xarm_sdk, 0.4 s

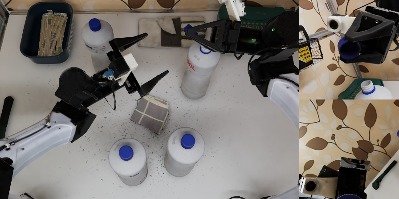R 378 -91 355, 12 99 8, 56 0 -83, 30. L 343 -4 319, 44 -87 21, -80 -49 -36, 90. Camera -1 -2 854, 40 1 -92, 0 -100 -1
right.set_servo_cartesian([378.4, -91.2, 355.4, -84.4, -33.7, -10.2])
right.set_gripper_position(286)
left.set_servo_cartesian([343.3, -3.9, 318.8, -59.3, -65.6, 178.5])
left.set_gripper_position(844)

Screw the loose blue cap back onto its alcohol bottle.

right.set_servo_cartesian([383.6, -131.5, 328.3, -106.6, -49.7, 8.4])
right.set_gripper_position(132)
left.set_servo_cartesian([358.2, -5.1, 247.5, -62.6, -75.3, 171.5])
left.set_gripper_position(850)
